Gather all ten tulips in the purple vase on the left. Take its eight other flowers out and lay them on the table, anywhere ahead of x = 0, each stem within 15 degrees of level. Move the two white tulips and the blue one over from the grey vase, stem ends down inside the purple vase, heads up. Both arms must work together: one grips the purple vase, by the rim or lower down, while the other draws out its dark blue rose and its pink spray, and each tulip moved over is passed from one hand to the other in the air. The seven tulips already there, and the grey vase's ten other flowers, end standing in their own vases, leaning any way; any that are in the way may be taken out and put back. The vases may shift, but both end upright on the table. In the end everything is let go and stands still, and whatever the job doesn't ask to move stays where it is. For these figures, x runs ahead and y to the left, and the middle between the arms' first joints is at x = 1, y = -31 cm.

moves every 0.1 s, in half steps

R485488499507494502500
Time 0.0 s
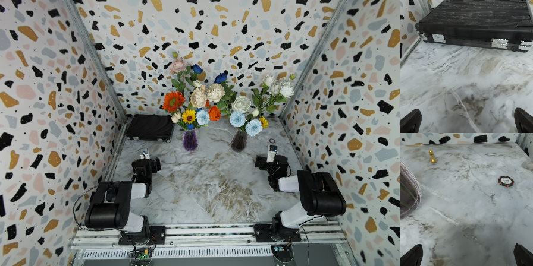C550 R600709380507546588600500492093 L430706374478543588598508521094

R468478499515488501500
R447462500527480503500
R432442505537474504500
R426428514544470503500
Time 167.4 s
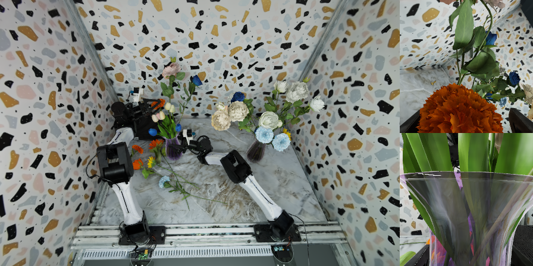C550 R461684393406467505505499600075 L454638414590491543518419444082

L512500517
L514502516
L512504515
L505504513
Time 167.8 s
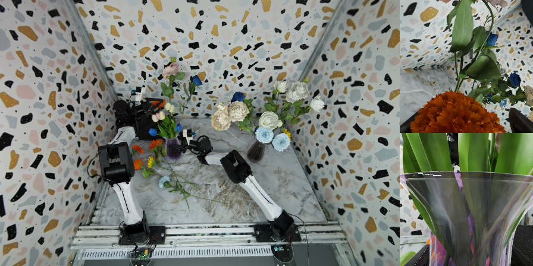C550 R461684393406467505505499600075 L457637415590491542518419444082

L500504513
L498504511
L497502510
L497502510
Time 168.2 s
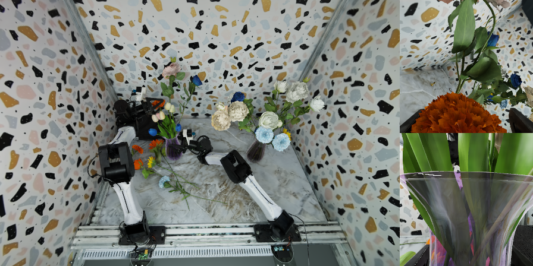C550 R461684393406467505505499600075 L457637415590491543518419445082

L496502508
L498502507
L499504504
hold
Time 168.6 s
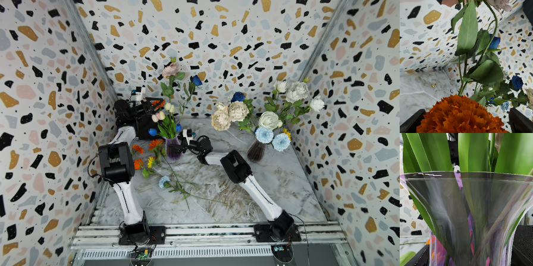C550 R461684393406467505505499600075 L456638416589491545519419445082

hold
L500500500500500500495
L500500500500500500495
L502500499500500500490
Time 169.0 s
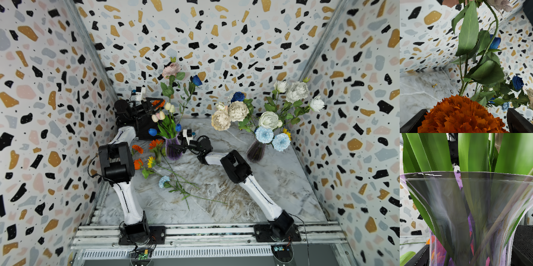C550 R461684393406467505505499600075 L456638417589491545519419445076

L502500499500500500490
L502500499500502500490
L502500499500500500490
L500500500500500500490
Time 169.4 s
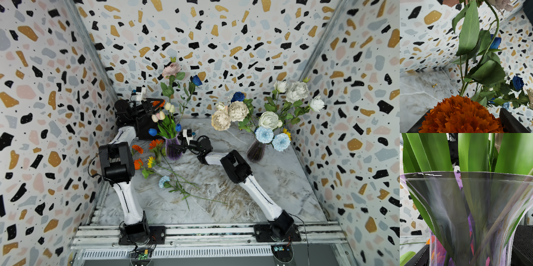C550 R461684393406467505505499600075 L457638417589491545519419445061

L500498500500500500490
L500498500500500500490
L500498500500500500490
L500498500500500500495
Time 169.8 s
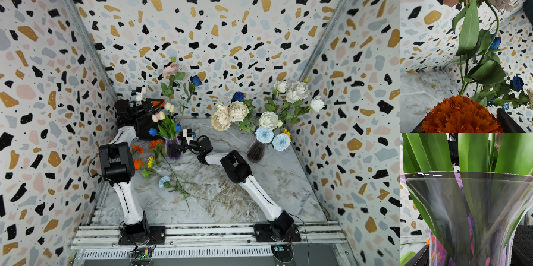C550 R461684393406467505505499600075 L457638417589491545519419445057

L498472501504500499495
L496444501506498500495
L487406505508494499505
L477380506508488499500
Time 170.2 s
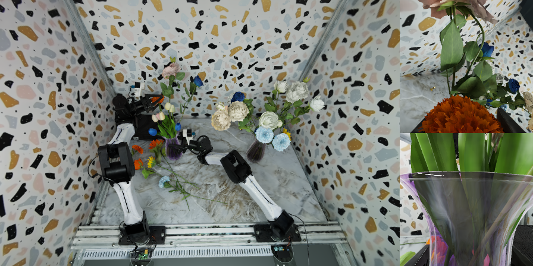C550 R461684393406467505505500600075 L456629417589490544519420443057

L464368507508484499500
L455368505506480498500
L441370500506476498500
L432378495503472497500
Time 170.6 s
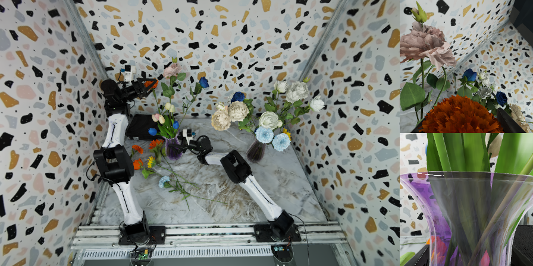C550 R461684393406467505506500600075 L452607417586487550524425439057

L429388485503468497500
L431400478501468496500
L432406465500468494500
L432396446506466494500
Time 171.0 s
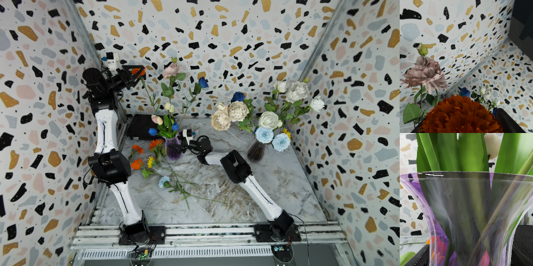C550 R461684393406467505505500600075 L441592416577484562532425442057

L433388426511466494500
L437374408518464496500
L443364395522464496500
L448362391524464496500
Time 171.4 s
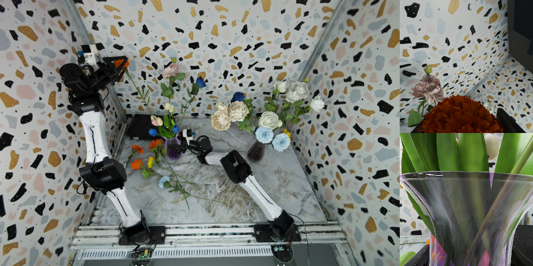C550 R461684393406467505505499600075 L430577406564478574541428444057

L453370392521464494500
L452378396519464493500
L453386400518464491500
L453392400516464490500
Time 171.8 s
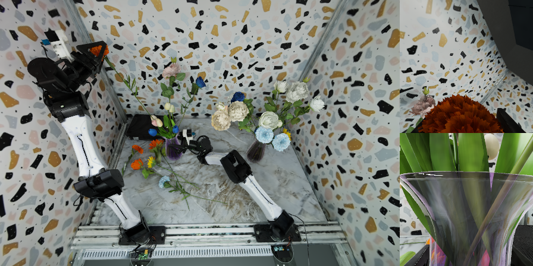C550 R461684393406467505505499600075 L422559392549469581551435444057

L468416399505470485500
L481436399498478482500
L491454399490484478500
L501474397481488477500
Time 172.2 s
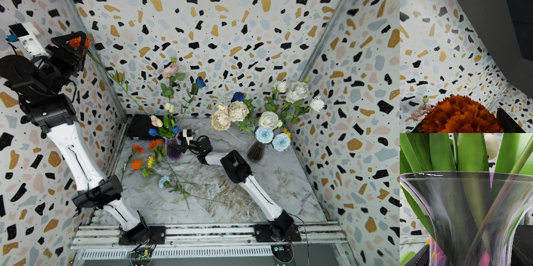C550 R461684393406467505505499600075 L418549378537466586553432450057

L506494398473490473500
L509508412472492474500
L513538429466490476500
L515568446460488476500
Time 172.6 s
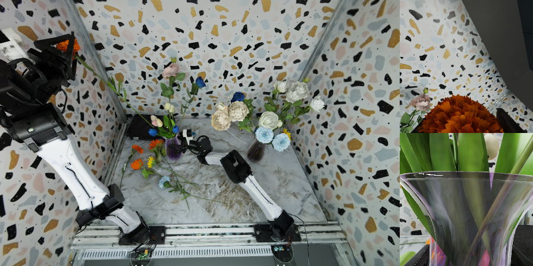C550 R461684393406467505505499600075 L420549365528473592549421462057

L508568469465492481500
L501580478464486483500
L496588484464482488500
L495582487466482489500
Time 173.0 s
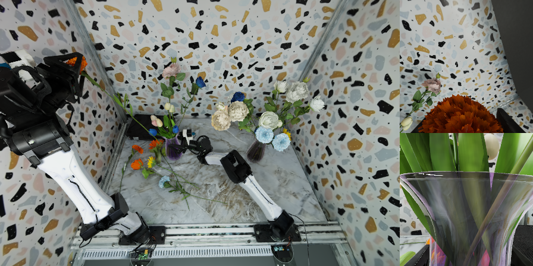C550 R461684393406467505505499600075 L421560361520488597543412480057

L501584480465482491500
L508586476465480491500
L509576478470484494500
L508582474468482493500
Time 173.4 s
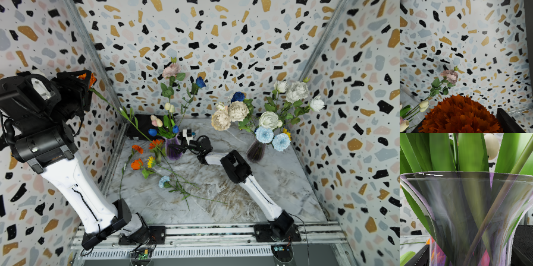C550 R461684393406467505505499600075 L422571359512503599540408498057

L505586473466480493500
L505578479470482494500
L505582477468482494500
L499586475468480494500
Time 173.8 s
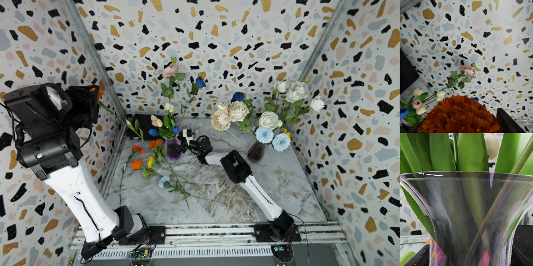C550 R461684393406467505505499600075 L423583356504519598536408517057

L499582475471482496500
L499586473470482494500
L499586473473482495500
L499590475473480495500
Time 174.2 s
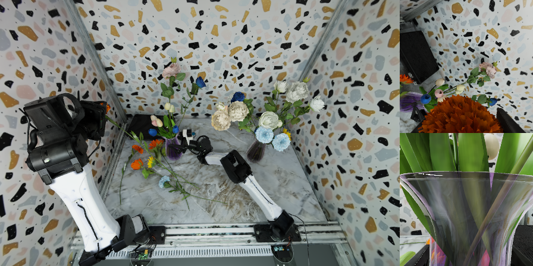C550 R461684392406467505505499600075 L424597354498536593531411535057

L499592473472480493500
L497588474474478492500
L494590472474478492500
L495562481481482494500
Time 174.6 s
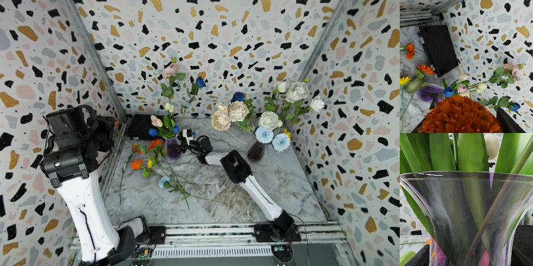C550 R461684392406467505505499600075 L425611351492550586526418550057

L493562479481482494500
L494570479480480492500
L498592475475480490500
L499566479482484492500
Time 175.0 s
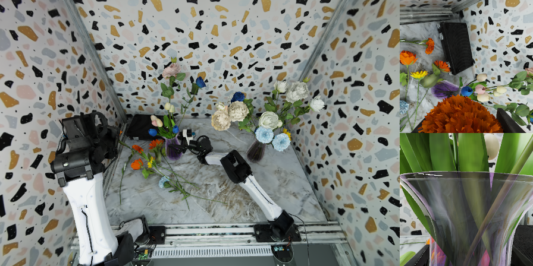C550 R461684392406467505505499600075 L425623348488561578520424562057

L496562478483482493500
L496568478481480494500
L499588475476480492500
L496564478482482492500
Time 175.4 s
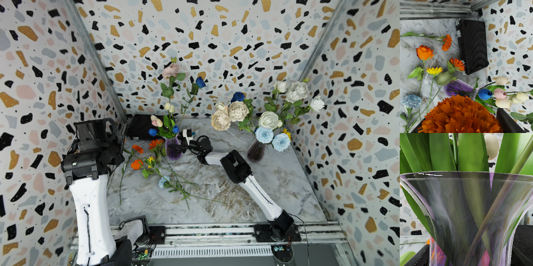C550 R461684392406467505505499600075 L425634346485570570514431571057

L494564477480480492500
L498570475480480492500
L501592472474480492500
L500572477480484492500
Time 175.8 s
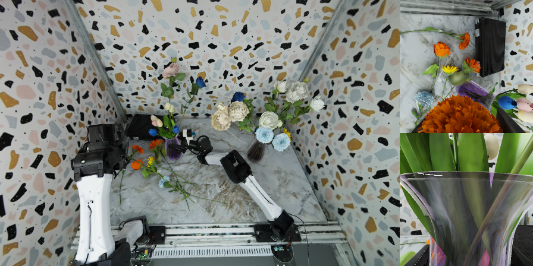C550 R461684392406467505505499600075 L425645344483578560507440580057

L499568475481482494500
L499572475480480492500
L503590473474480492500
L500570477481482494500
